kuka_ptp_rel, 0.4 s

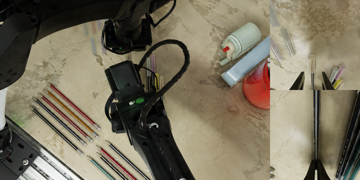R joints 59 127 96 -51 1 17, 235 81 14, 6 10 -99, 66 -75 -3, 6. L joints -16 118 88 -62 4 -58, 359 190 40, -7 -5 -100, 67 -74 -1, 29. Camera 150 14 756, 19 14 -97, 61 -79 0

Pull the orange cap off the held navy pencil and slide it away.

R: PTP_REL {A1 0.26, A2 -4.22, A3 5.55, A4 -9.76, A5 0.04, A6 0.13}
R: GRIP(0.0)
L: GRIP(29.9)
